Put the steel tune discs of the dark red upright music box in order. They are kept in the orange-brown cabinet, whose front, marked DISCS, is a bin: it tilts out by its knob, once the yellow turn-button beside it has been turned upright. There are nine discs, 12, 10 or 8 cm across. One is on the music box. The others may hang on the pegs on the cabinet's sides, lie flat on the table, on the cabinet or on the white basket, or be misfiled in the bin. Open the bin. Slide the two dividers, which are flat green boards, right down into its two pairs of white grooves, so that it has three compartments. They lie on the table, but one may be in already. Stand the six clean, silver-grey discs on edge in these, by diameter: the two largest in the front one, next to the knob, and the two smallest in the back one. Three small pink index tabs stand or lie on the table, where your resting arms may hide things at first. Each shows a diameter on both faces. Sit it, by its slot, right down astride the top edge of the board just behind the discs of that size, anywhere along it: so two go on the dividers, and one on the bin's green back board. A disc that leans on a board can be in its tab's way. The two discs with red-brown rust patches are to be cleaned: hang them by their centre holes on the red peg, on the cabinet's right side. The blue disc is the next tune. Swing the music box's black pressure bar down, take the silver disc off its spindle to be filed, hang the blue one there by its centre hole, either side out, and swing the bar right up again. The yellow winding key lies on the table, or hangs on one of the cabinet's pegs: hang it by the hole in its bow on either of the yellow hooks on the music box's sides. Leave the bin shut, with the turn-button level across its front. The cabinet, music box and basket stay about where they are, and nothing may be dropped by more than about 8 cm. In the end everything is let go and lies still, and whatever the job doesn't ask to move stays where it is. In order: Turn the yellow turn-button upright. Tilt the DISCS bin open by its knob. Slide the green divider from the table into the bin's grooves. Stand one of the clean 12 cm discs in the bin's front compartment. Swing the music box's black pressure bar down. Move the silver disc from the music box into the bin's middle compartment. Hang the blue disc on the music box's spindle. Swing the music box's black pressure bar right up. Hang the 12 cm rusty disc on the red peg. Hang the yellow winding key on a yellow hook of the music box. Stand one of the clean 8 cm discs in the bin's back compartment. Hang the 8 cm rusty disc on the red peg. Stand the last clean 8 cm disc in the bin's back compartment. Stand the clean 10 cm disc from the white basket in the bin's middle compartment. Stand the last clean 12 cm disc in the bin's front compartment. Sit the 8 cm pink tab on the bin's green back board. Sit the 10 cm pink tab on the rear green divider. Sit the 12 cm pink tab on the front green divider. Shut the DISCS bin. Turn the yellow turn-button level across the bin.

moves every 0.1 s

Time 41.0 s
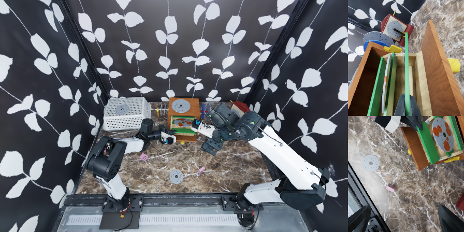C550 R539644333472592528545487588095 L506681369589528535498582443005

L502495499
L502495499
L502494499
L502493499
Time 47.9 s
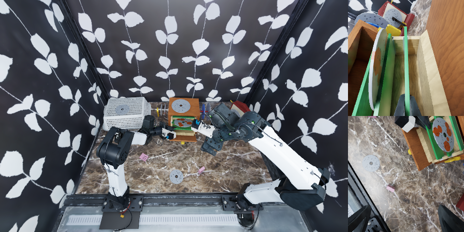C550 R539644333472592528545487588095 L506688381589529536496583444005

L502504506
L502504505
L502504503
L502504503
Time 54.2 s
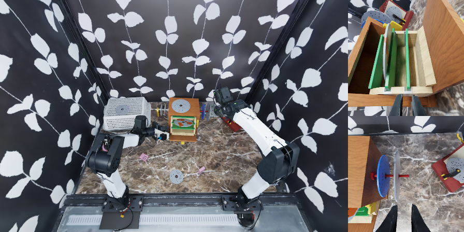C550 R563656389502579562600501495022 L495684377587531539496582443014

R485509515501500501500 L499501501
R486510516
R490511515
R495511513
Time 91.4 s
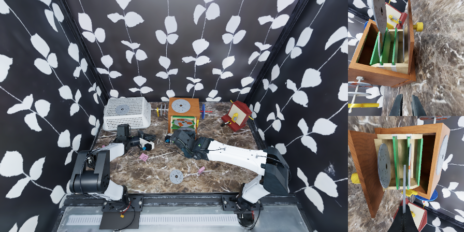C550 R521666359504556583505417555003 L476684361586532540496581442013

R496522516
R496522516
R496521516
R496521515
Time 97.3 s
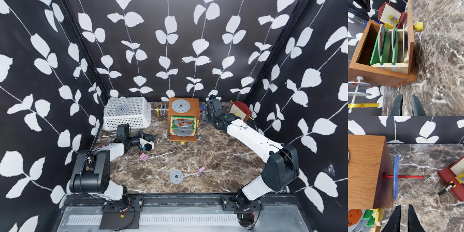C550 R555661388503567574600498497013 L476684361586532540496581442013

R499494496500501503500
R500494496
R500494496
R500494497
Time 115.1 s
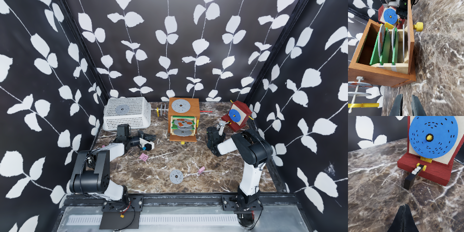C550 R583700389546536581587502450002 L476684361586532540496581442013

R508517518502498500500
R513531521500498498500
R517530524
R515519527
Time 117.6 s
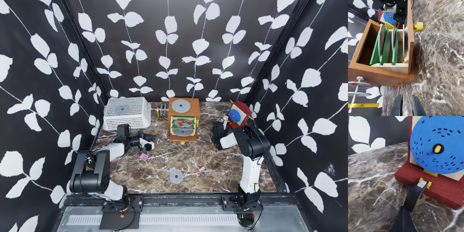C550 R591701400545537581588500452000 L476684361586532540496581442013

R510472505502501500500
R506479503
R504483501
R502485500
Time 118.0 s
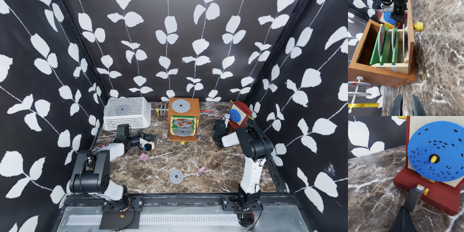C550 R593699401545537581588500452000 L476684361586532540496581442013

R502485500
R502485500
R502485500503501501500
R502486500503501501500
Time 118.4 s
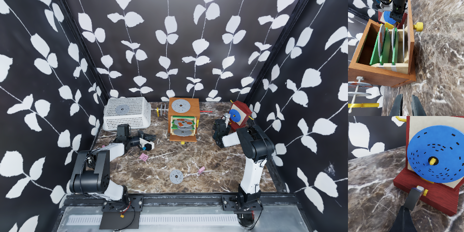C550 R593697401545537582588500452000 L476684361586532540496581442013

R501489501
R501495500
hold
hold
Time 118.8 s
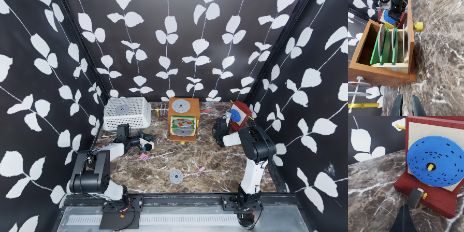C550 R593695402545535582587501452000 L476684361586532540496581442013

hold
R503499501499500500500
R505497503
R510492505
R513488508
R514488508
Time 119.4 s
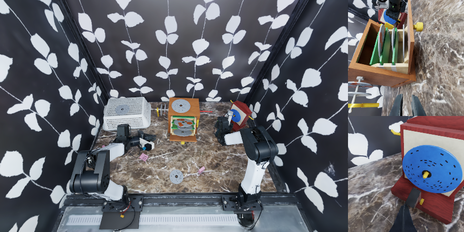C550 R597692403546535581587502450000 L476684361586532540496581442013

R512490508
R510494507
R509496507499498499500
R505498505
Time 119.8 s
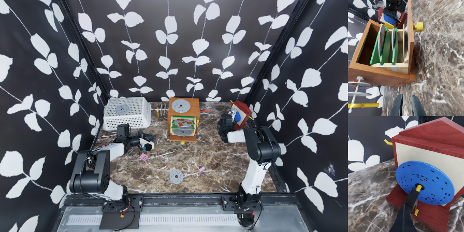C550 R601689405547535581586503449000 L476684361586532540496581442013

R501500503
R498502501
R498502501
R498502501
R498502501
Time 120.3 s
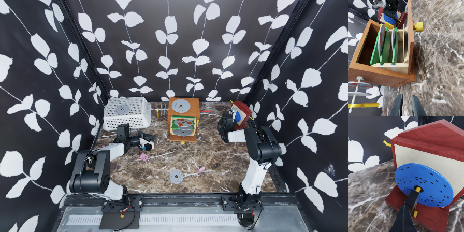C550 R602689406547535581586502450000 L476684361586532540496581442013

R498502501
R498502501
R498501501
hold
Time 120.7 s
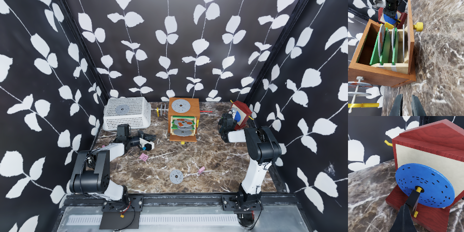C550 R601689406546535582587502450000 L476684361586532540496581442013

hold
R496500495500500500520
R493500491500501500520
R485497484499500496515
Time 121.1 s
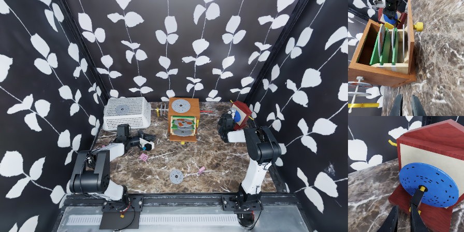C550 R600689406545535582588502452019 L476684361586532540496581442013

R480495477497499493500
R465489469494493484500
R455484465492487477500
R450481460490482470500
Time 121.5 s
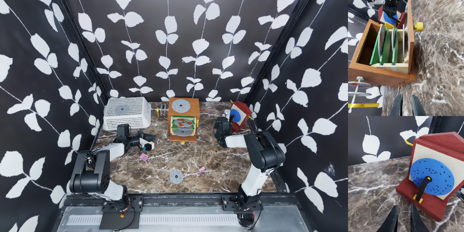C550 R588685397540533585592487462019 L476684361586532540496581442013

R450479460489480467500
R450480462489478464500
R449482463488478463500
R449490464487477461500
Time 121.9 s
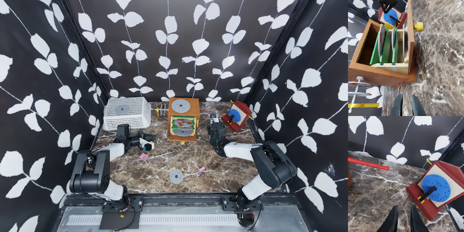C550 R570674387526526593590457487019 L476684361586532540496581442013

R449495465486477460500
R450500468485477459500
R450503470485477459500
R450503473486477459500
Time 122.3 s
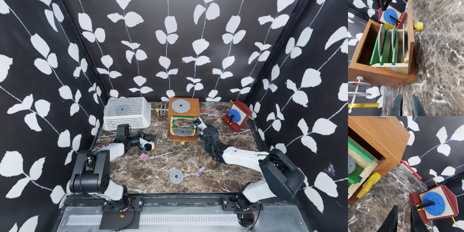C550 R551670378510529595568428515020 L476684361586532540496581442013

R448500477488476460500
R448498480489476461500
R448500481490476462500
R452503484490478466500
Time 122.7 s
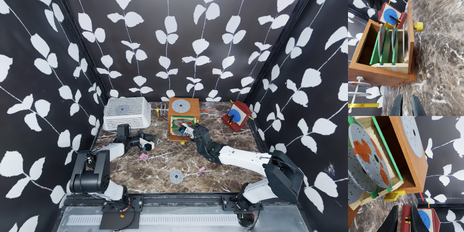C550 R534665373497533594535412532020 L476684361586532540496581442013

R455509486490479468500
R464514489491484474500
R472516491492487479500
R483516492494492485500
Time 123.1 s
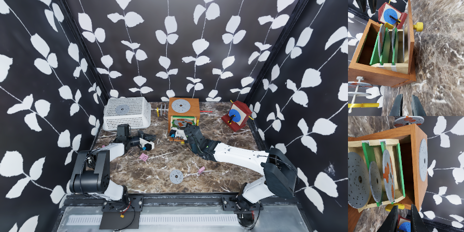C550 R523663371489539591511409540020 L476684361586532540496581442013

R491515494495495490500
R495514495496498493500
R496513496497498495500
R495511497497499496500
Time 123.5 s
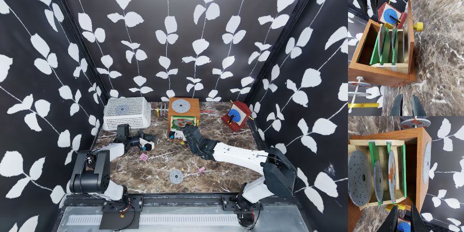C550 R522664370490541591505409542020 L476684361586532540496581442013

R495511497497499497500
R496509497498499498500
R498506498
R500502499
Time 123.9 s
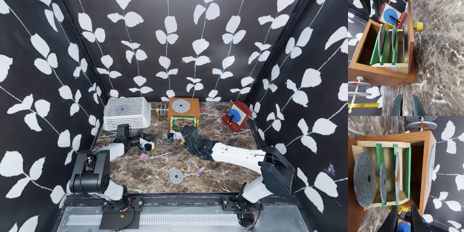C550 R521667369489543590503410543020 L476684361586532540496581442013

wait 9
R500510504498499500500
R499518509496498501500
R499516509496498501500
R500510507497498501500
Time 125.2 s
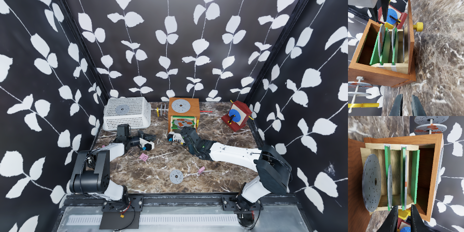C550 R520671370488546588501412547020 L476684361586532540496581442013

R500502509
R499501512
R500503515
R499503516
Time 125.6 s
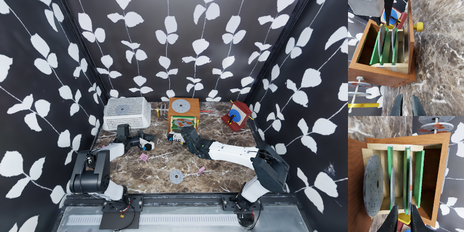C550 R520674372487548587501413548020 L476684361586532540496581442013

R498499517
R497496518
R497495519
R500499521
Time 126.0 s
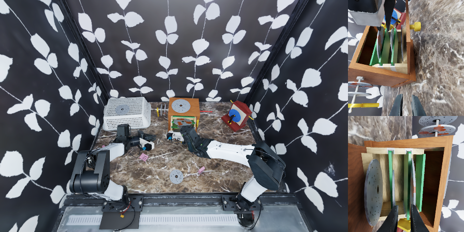C550 R518675375485547587503412548020 L476684361586532540496581442013

R503500518
R504501513
R504503509
R504503508499501497500
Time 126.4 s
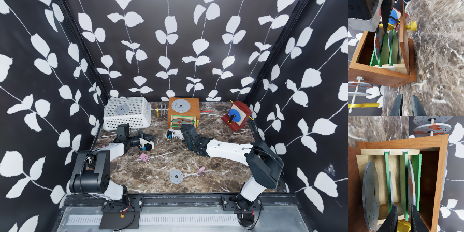C550 R518674377485545588504411546020 L476684361586532540496581442013

R504503507499501497500
R504503507499501497500
R504503506499501497500
R503502503
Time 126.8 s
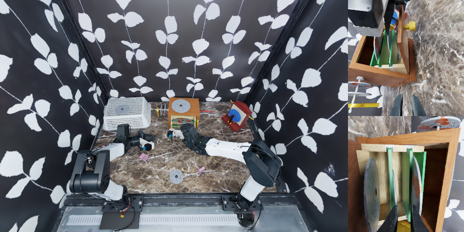C550 R519677379488547587502412548020 L476684361586532540496581442013

R499495500
R496491500
R497492499
R498493499
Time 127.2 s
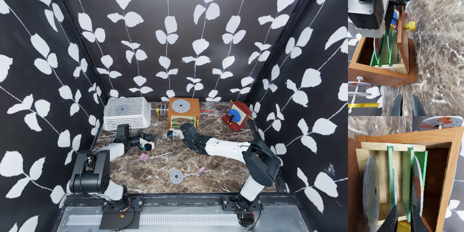C550 R519677379488548587501412548020 L476684361586532540496581442013

R499494500
R500494500
R500495500
R500495500
R500495500
R500495500501500501481
R500496500501500501481
R500497500501500501493
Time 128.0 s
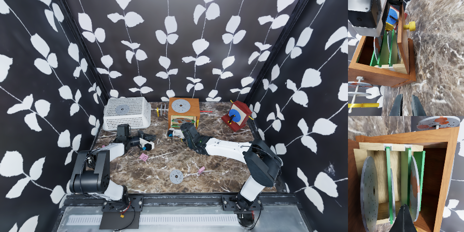C550 R519675379488547587502412547000 L476684361586532540496581442013

hold
hold
hold
R501502499
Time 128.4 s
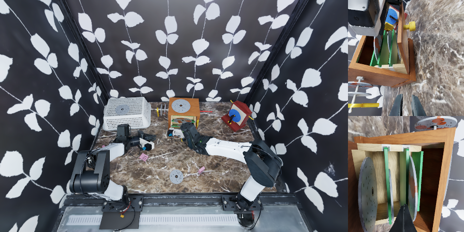C550 R519675379488546588503412547000 L476684361586532540496581442013

R502503499499501499500
R503501493
R504498487
R503494477498502498500
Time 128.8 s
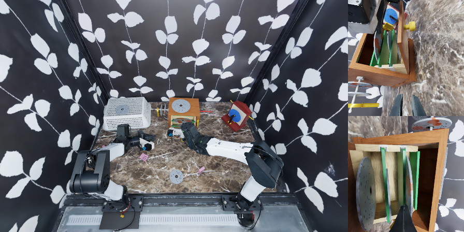C550 R519672378487545588503411546000 L476684361586532540496581442013

R503494469497502498500
R505498465496502497500
R507501464496503496500
R508502464496503496500
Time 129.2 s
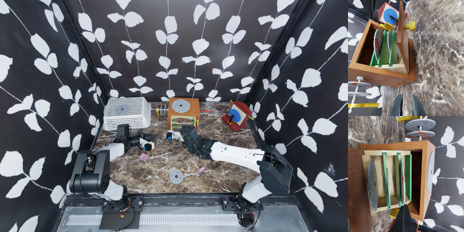C550 R517665368485544589504411545000 L476684361586532540496581442013

R507501465496503496500
R506502470496502496500
R506503476497502496500
R507507485497502496500
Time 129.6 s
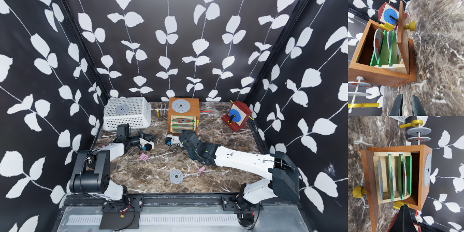C550 R517662360484544588504411545000 L476684361586532540496581442013

R507509492497503497500
R507511496497503497500
R505510497498502497500
R504509497498502497500
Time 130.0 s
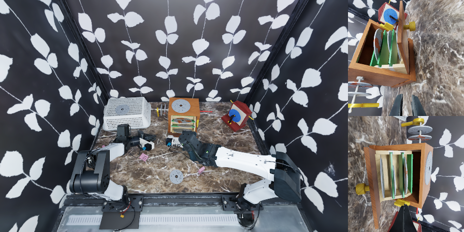C550 R517662359485545588504411546000 L476684361586532540496581442013

R504509498498501497500
R503509498498501497500
R502507499
R501506499
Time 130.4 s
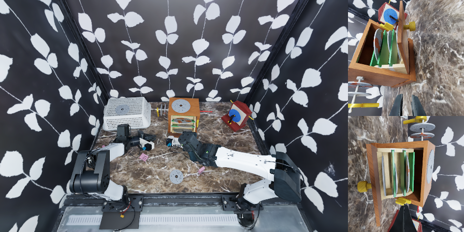C550 R518663358487546588503412547000 L476684361586532540496581442013

R500505499
R500504500
R500504500
R500504500
R500504500
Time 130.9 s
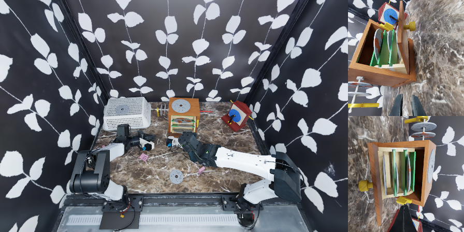C550 R518663358487546588503412547000 L476684361586532540496581442013

R500503500
R499502500
hold
hold
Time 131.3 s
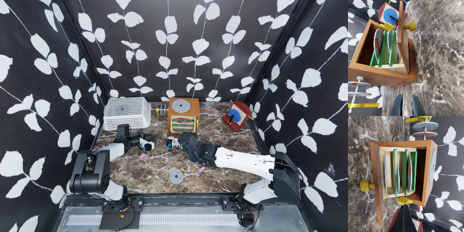C550 R519664358488547587502412548000 L476684361586532540496581442013

hold
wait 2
R499502506497498500532
R499505511494497500532
R500505523492497500522
